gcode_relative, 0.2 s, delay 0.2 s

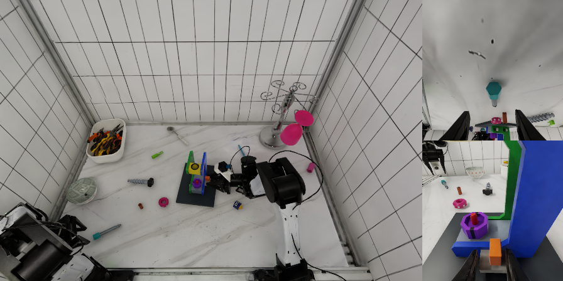R 371 -55 46, 12 98 -19, 99 -12 -3, 33. L 140 396 62, 20 -38 -90, 88 47 -1, 50. Camera -126 -65 893, 65 0 -76, 0 -100 -1

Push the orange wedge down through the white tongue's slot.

T1 G91 G1 X-4.0 Y-20.6 Z5.6 A0.2 B-0.5 C0.3 S34.8
T2 G91 G1 X0.0 Y0.0 Z0.0 A0.0 B0.0 C0.0 S49.7
